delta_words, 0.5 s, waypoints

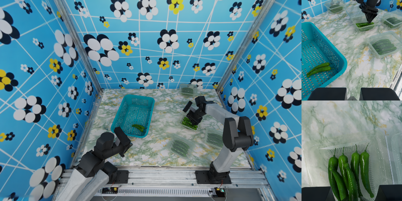R 323 830 466, -25 95 19, 59 -1 81, 22. L -119 701 255, 66 52 54, 63 1 -77, 0. Camera 875, -1 77 64, 100 1 0

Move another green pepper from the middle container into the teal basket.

R left 1 down 22 near 1 tipnear 1 open 2 L right 0
